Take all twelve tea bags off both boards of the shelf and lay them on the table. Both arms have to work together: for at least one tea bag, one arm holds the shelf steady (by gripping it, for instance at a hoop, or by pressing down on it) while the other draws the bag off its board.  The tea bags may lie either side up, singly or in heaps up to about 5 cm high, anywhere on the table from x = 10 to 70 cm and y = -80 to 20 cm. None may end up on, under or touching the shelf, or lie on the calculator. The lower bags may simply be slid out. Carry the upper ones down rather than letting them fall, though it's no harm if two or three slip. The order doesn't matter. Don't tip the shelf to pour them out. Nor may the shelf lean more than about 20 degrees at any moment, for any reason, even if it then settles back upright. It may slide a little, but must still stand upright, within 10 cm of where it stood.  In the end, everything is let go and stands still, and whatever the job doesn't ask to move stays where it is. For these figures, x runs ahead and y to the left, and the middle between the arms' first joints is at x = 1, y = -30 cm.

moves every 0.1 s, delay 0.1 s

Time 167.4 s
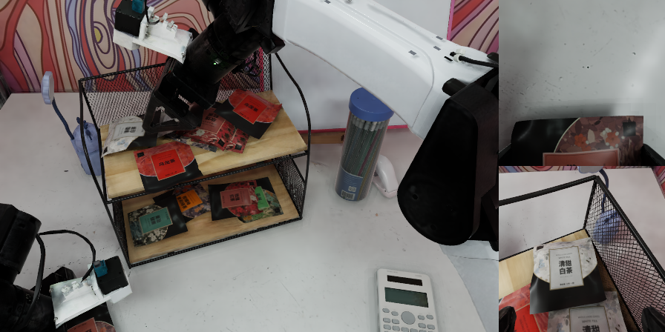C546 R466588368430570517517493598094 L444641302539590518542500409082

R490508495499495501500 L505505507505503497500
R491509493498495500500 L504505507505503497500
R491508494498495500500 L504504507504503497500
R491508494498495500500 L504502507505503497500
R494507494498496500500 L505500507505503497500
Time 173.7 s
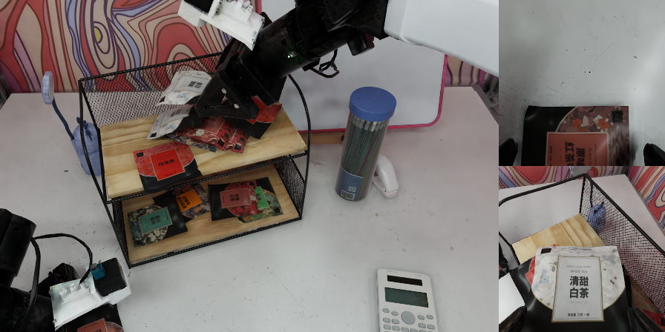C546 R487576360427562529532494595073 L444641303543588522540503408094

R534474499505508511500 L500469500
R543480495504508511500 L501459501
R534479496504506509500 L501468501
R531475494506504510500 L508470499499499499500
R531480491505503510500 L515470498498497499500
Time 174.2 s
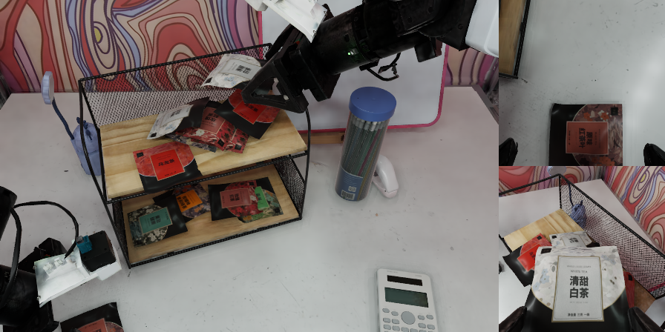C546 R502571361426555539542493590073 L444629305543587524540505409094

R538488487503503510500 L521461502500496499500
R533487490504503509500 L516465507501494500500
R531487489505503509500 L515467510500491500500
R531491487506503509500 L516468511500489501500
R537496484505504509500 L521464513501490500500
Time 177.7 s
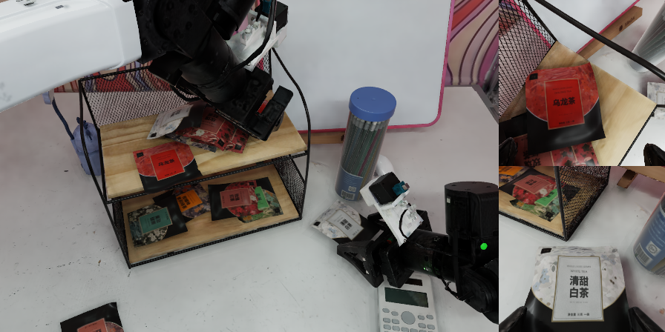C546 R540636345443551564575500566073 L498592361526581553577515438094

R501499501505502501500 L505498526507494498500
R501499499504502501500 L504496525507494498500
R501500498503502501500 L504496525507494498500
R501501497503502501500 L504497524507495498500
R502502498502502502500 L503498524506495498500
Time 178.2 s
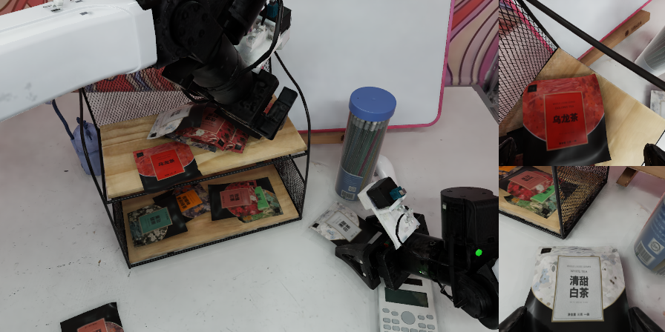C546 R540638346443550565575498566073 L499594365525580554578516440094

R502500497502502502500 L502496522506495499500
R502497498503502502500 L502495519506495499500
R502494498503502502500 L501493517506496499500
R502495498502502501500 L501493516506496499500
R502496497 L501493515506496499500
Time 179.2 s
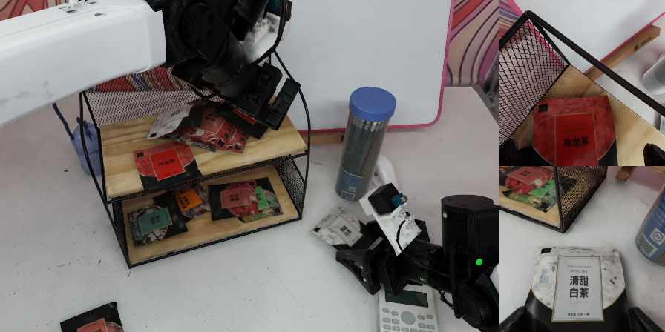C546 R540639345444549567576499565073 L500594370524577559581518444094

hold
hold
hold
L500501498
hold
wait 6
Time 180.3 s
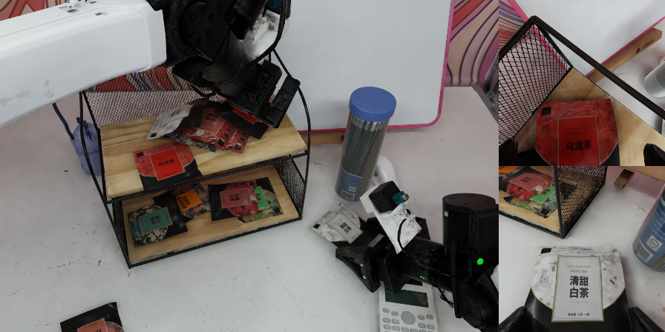C546 R540638345444548567576498565073 L500594371524576560581518444094

hold
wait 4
R500501500500500500521 L498504499
R500501500500500500521 L497507500
R500501500500500500515 L496509501500499500500
L496505503
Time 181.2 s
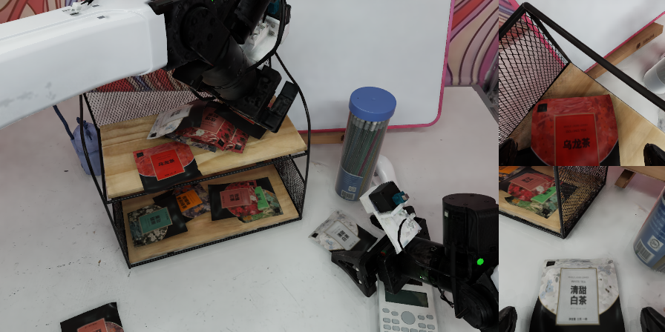C546 R540638345443548567576498565093 L500596370523578558581518444094

L497500505502499498500
L498498506503499498500
L499498506503499498500
L500501506503499498500
L500502506503499498500
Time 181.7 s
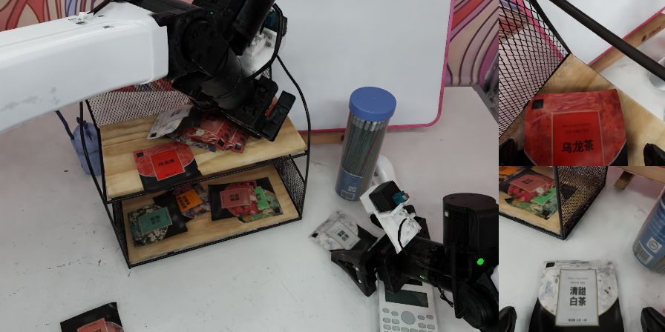C546 R540638346443547567576498565094 L499600370522579557581518444094

L500500506503499498500
L500500506503499498500
L500501507503499498500
L500504507503499499500
L499505507
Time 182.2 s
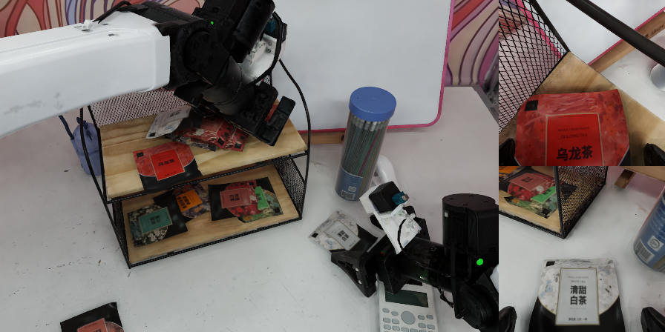C546 R540638345443548567576498565094 L499602371523578558581518444094

L499504506
L498504505
L497504503
L496504503
L496504503
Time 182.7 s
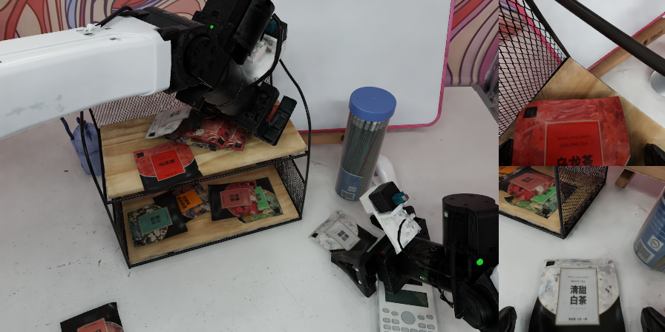C546 R540638345443548567576498565094 L500602372524577560582517445094

L496504503
L496504502
L500500500500500500500
L500500500
hold
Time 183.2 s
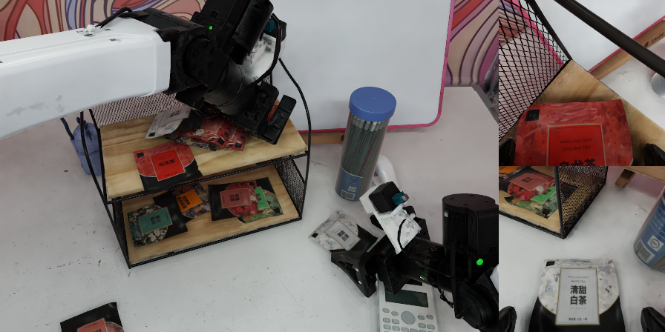C546 R540638345443548567576498565094 L500602373524576560582517445094

hold
L500500500500500500474
L500500500500500500474
L500500500500500500485
L500499500500500500493
L500499500500500500493
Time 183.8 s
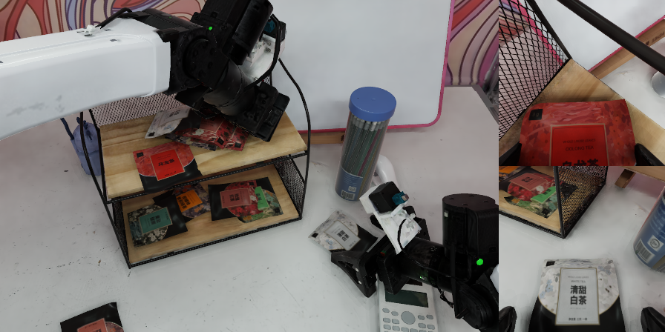C546 R540638345443548567576498565094 L500602373524576560582517445075

L500499500500500500493
hold
L501499500500500500504
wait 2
L501493498
L501486497
L501476494
L502466493
L495460488501499499500
L487457481500498499500
L480456474499497499500
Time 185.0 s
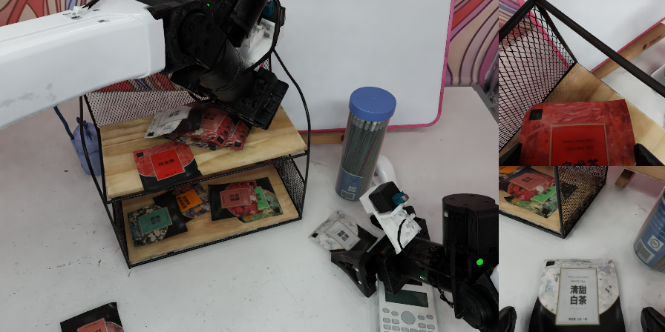C546 R540638345443548567576498565094 L498597371522578559582518445074

R501493499 L475453469500496498500
R502487498 L471454467502496497500
R502481497 L468461466501495497500
R502483498 L475476472500496498500
R503483496 L475484472499496499500
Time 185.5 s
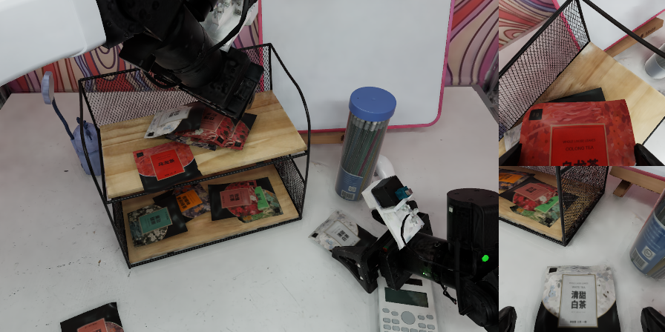C546 R540634345443546568576497565094 L489583361521578559584517448074

R503481495497500499500 L472489471498496500500
R502472496 L466488467498496500500
R501475499 L472483474500496498500
R494475498497497498500 L472482474501496497500
R487475494495495497500 L471486472500496498500
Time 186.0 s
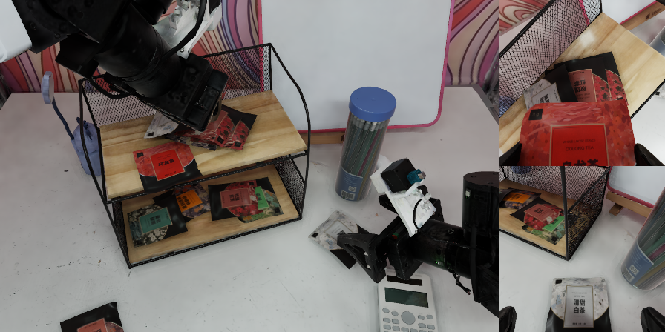C546 R540624344443545569576496565094 L479580350518580557585516451074

R481467492496493497500 L466490467499496499500
R484471493498495497500 L473490474500497498500
R484475492497495495500 L472489474501498498500
R483478490496495494500 L471492473
R478470490497493493500 L467494468500499498500
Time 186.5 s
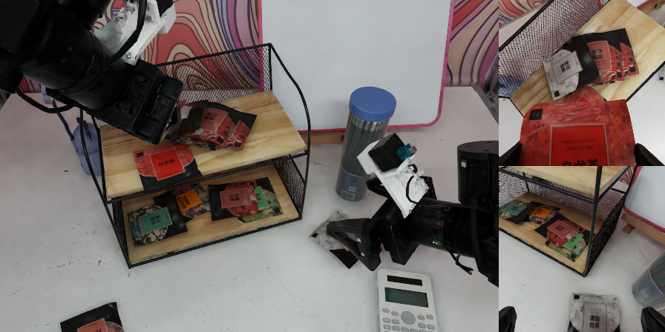C546 R533613342437547562569497572094 L468577341516580557588515454074

R484471493499495494500 L475493473
R485471493498496492500 L475496474501501497500
R485472491497497490500 L474502474501502497500
R480466489497496489500 L468506471501502497500
R487471492498498491500 L477501476502503497500
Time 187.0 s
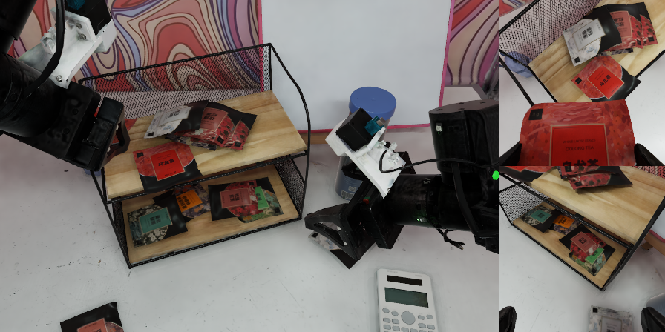C546 R523602339434553554560494579094 L455577331515580558590514458074

R488475495497498491500 L479504478502502496500
R486480497496498490500 L479512480502500496500
R479474499496496489500 L474521478501498497500
R484477499498497492500 L482512484502499497500
R485479505499496493500 L486513491504499496500
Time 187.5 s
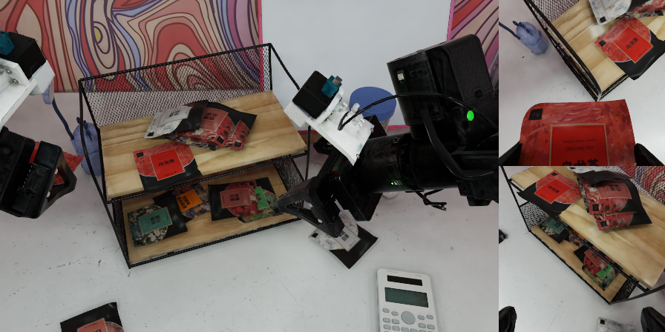C546 R513591338435560547553491584094 L442583322513580558592512463074

R484484510498494493500 L486521496504499496500
R477481515499491492500 L482531496503497496500
R482482511500492495500 L489519499505499496500
R482483509500490496500 L494517508508501496500
R481485510500488497500 L495520515509503496500
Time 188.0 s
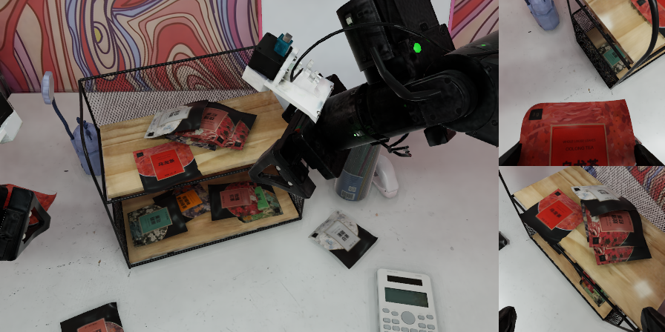C546 R505586344436565541546489588094 L433594318509581558595510471074

R475483517500487497500 L492529518509502496500
R481486512500489498500 L496519516509503497500
R484488510500489498500 L499515520511505497500
R485489510500489498500 L499515525513506497500
R480487516500487498500 L496524527512506497500
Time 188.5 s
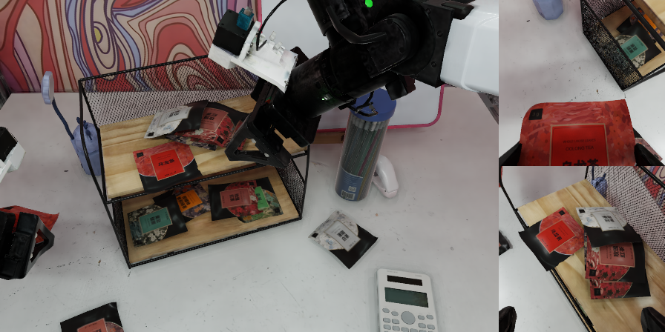C546 R496582351433567532534488593094 L428608322510580559596508473074

R485491512500490499500 L499517523511506497500
R488494510499490498500 L501515526512507497500
R490495509499490498500 L501516528513507497500
R485492515500489499500 L499523529513507497500
R489494511500492499500 L500515525512506498500
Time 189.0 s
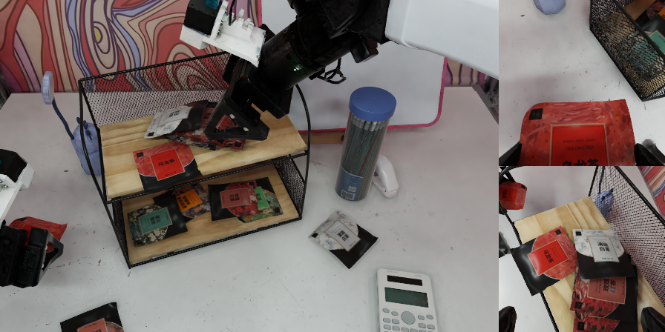C546 R487580359430568525522487597094 L425622327513578561596506472074

R490499509498492498500 L501514526513507499500
R491500508498492498500 L501511528515507499500
R489499511499491499500 L500516526514506499500
R494501506498493499500 L501510522512505499500
R496506503497494499500 L502503521513505500500
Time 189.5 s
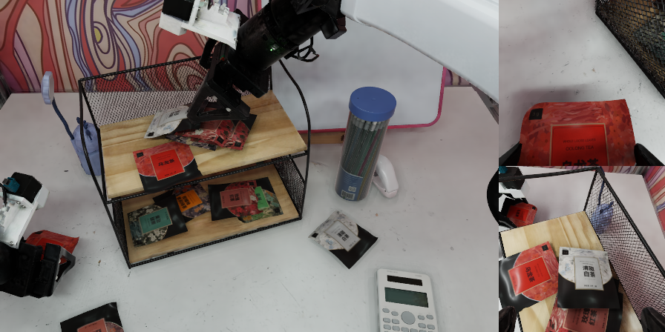C546 R481581366429568519512486598094 L424636332517577562595504469074

R497507502498495499500 L502499520513505500500
R495507503499495499500 L502503515511504499500
R496507504499496499500 L503503512509504499500
R497505503499497500500 L503500512509504499500
R498503501498497500500 L503498512509504500500
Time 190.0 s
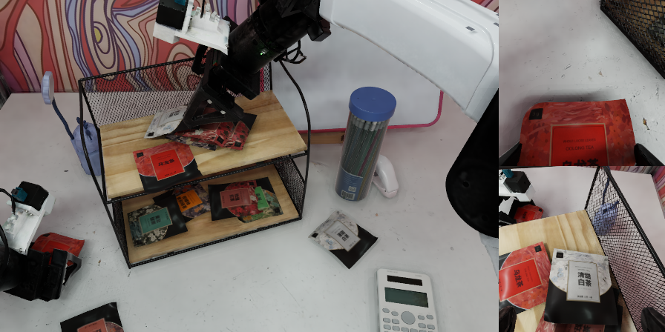C546 R478584368429569515507486599094 L423641335518574565595505468074

R498501501499497500500 L503498510508503500500
R497501502 L504499508507503499500
R498503502 L504500507506503499500
R499502500 L504498507506503499500
L504496506506503499500
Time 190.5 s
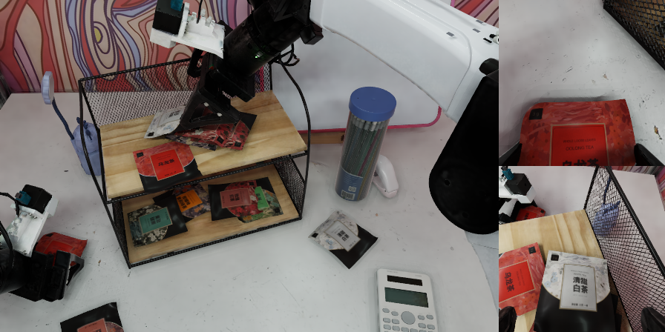C546 R476587370428569513505486599094 L423644337518572567594506468074

R501498498 L504494505506503499500
R502497498 L504494504505503499500
R501497498 L505495503504503499500
R501497498 L505495503504503499500
R502499499 L504496502503503499500
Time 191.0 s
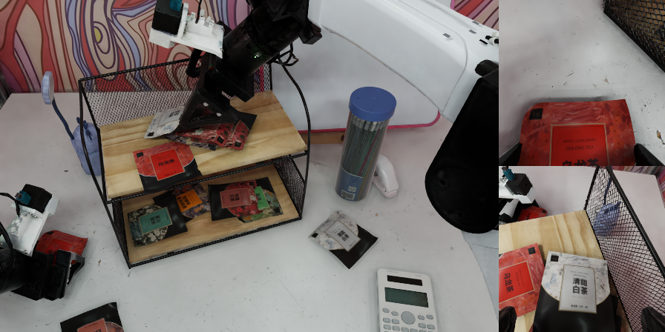C546 R476587370428569512504487599094 L423644338519571568594507467074

R502501499 L503497501502502499500
R501502500 L502498501
hold
hold
hold
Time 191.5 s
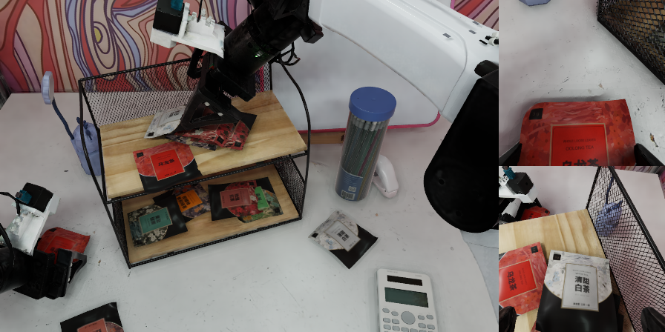C546 R476587370429569511504488599094 L424643338521569569594506465074

hold
hold
R500502501 L500500499500500500521
R501505501 L500500500500500500521
R501508501 L500500500500500500514
R501511502
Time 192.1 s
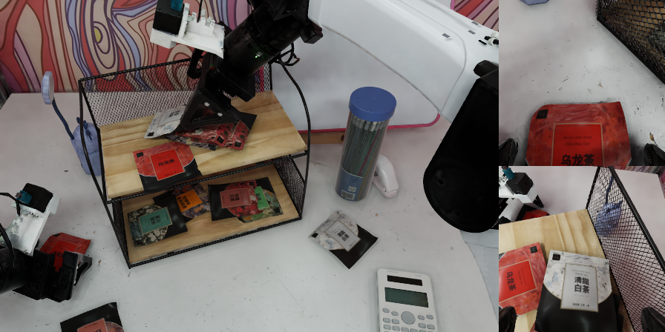C546 R476588370429569511504488599094 L424644338521569569594506465094

R501506502
R500502502
R500502502
R500505501
R499504501
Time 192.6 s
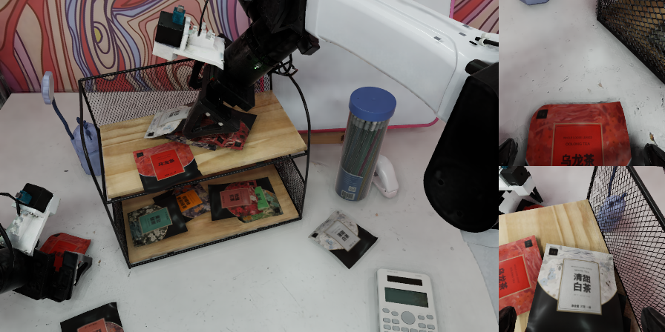C546 R476592370429570510504489599094 L424644338521569569594506465094

R499503501
R499502501
R498503501
R498501501
R498501501
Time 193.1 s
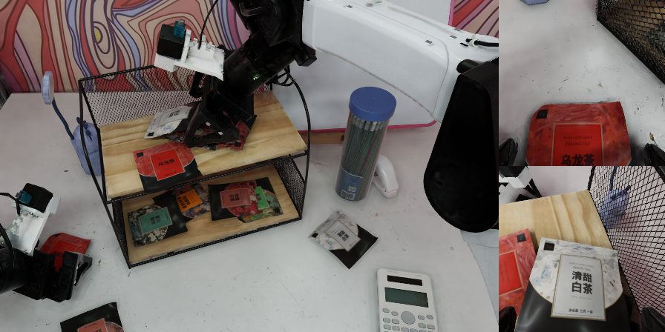C546 R476596371429570510504490599094 L424644338521569569594506465094

R498502500
R498504500
R498504500
R500503500
R501503500
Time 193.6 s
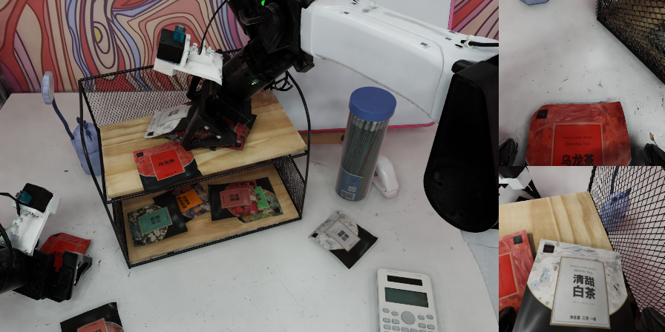C546 R475598371427568509503490599094 L424644338521569569594506465094

R502502500502502498500
R503502500502502498500
R503502501502503498500
R504502501502503498500
R503502501501502498500
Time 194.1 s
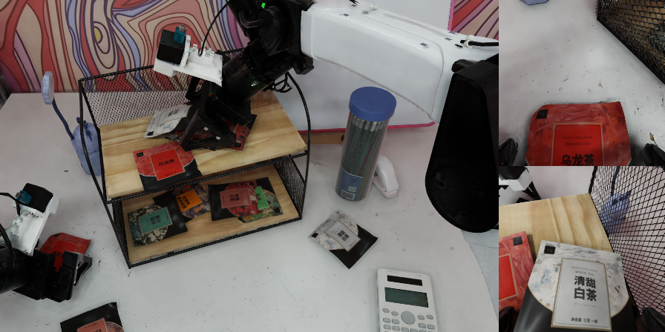C546 R474598371427567509503489599094 L424644338521569569594506465094

R504501501501502498500
R503501501
R503502500
R502501500
R501501499
